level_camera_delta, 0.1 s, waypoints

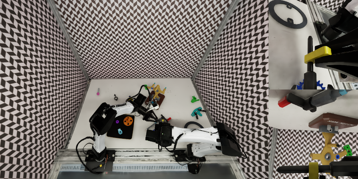R 185 739 305, 21 54 82, -98 10 19, 10. L 142 753 328, 83 34 -43, -22 -51 -83, 33. Camera 881, -1 78 63, 100 2 0

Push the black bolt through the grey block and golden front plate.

R500500500500501500490 L500502501500498501499
